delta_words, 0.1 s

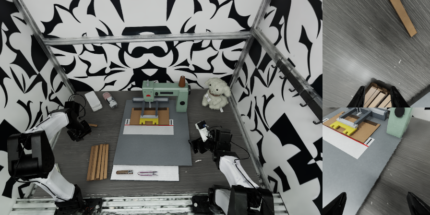R 176 770 430, -41 59 70, 87 0 50, 89. L -433 799 463, -1 99 16, 75 -10 66, 36. Camera 875, -1 77 64, 100 2 0

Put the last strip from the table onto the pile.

R tipaway 0 open 1 L left 22 down 2 away 30 tipnear 1 ccw 10 tipright 1 open 4
